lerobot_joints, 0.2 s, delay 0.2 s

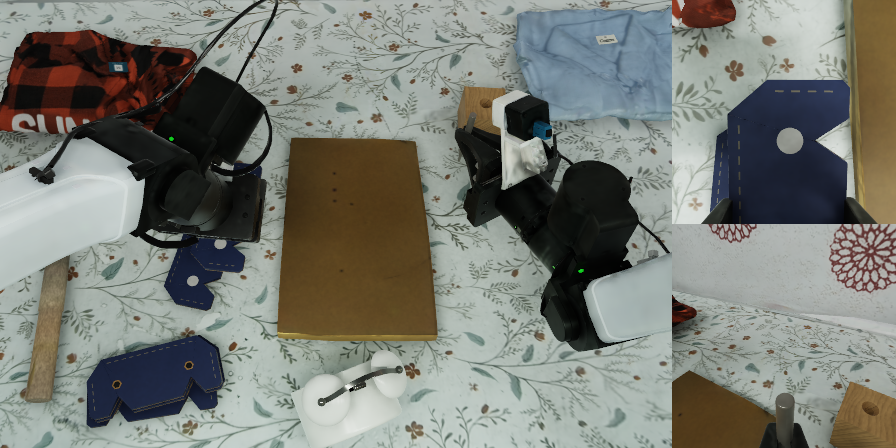R joints 14 108 31 68 -14 -1, 427 -157 117, 88 47 -13, 47 -88 -1, 7. L joints -32 103 70 -36 -8 -24, 354 116 74, 38 -6 -92, -12 -99 2, 60. Camera 3 -1 696, 48 -1 -88, 0 -100 1
{"right_j1.pos": 13.7, "right_j2.pos": 108.3, "right_j3.pos": 31.4, "right_j4.pos": 68.2, "right_j5.pos": -14.5, "right_j6.pos": -1.1, "right_grip.pos": 7, "left_j1.pos": -31.6, "left_j2.pos": 102.7, "left_j3.pos": 69.6, "left_j4.pos": -36.3, "left_j5.pos": -8.3, "left_j6.pos": -24.0, "left_grip.pos": 65}

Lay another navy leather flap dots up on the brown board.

{"right_j1.pos": 13.7, "right_j2.pos": 108.3, "right_j3.pos": 31.4, "right_j4.pos": 68.2, "right_j5.pos": -14.5, "right_j6.pos": -1.1, "right_grip.pos": 0, "left_j1.pos": -40.7, "left_j2.pos": 126.1, "left_j3.pos": 103.1, "left_j4.pos": -51.9, "left_j5.pos": -13.2, "left_j6.pos": -39.3, "left_grip.pos": 42}
